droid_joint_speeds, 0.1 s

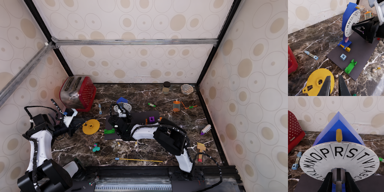R joints 63 115 70 18 53 23, 348 81 157, 95 11 -28, 11 -99 -2, 19. L joints 36 61 44 -55 60 69, 241 304 207, 65 -61 -46, -68 -73 0, 14. Camera -127 -56 885, 64 -1 -77, -1 -100 0

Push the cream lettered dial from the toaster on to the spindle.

[0.05, -0.03, -0.04, -0.05, 0.08, 0.02, 0.94, 0.00, 0.00, 0.00, 0.00, 0.00, 0.00, 0.85]
